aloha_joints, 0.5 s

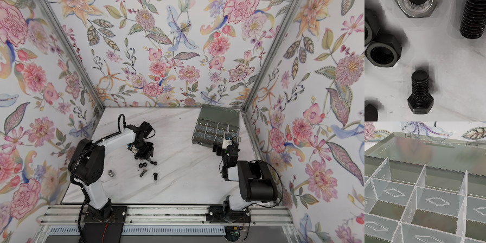R joints -2 88 15 57 3 -3, 370 -321 105, 95 -7 -30, -6 -100 4, 95. L joints -26 106 73 -56 15 -97, 281 118 67, -9 -24 -97, 94 -34 -1, 29. Camera -135 -69 899, 64 0 -77, 0 -100 0
[-0.459, 1.846, 1.274, -0.978, 0.262, -1.687, 0.31, -0.028, 1.542, 0.259, 0.988, 0.045, -0.049, 1.00]

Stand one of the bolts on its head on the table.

[-0.468, 1.898, 1.189, -0.825, 0.263, -1.686, 0.30, -0.028, 1.542, 0.259, 0.988, 0.045, -0.049, 1.00]
